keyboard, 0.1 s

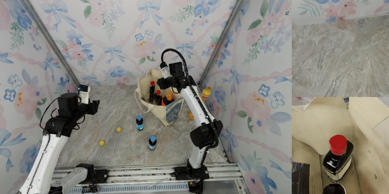R 104 595 582, -34 66 67, 88 -2 47, 58. L -298 574 409, 13 52 84, 99 1 -15, 56. Camera 918, -1 80 61, 100 1 0

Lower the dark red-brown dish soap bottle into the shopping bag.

L> x1
